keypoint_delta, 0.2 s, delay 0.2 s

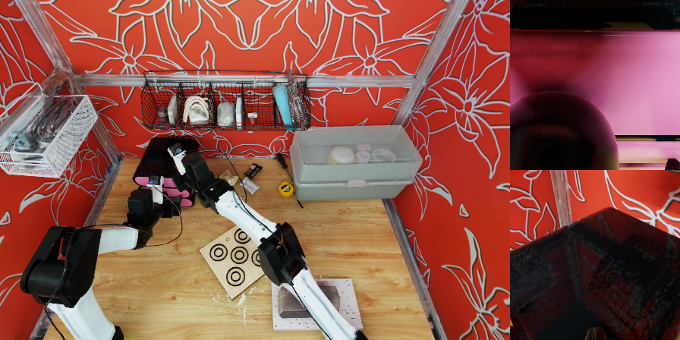R -267 678 602, -65 32 69, 73 0 68, 0. L -324 788 559, 7 47 88, 100 -1 -7, 92. Camera 877, 0 75 66, 100 1 0

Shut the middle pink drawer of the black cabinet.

R501521499505517495505517495 L498500503499498501499498501
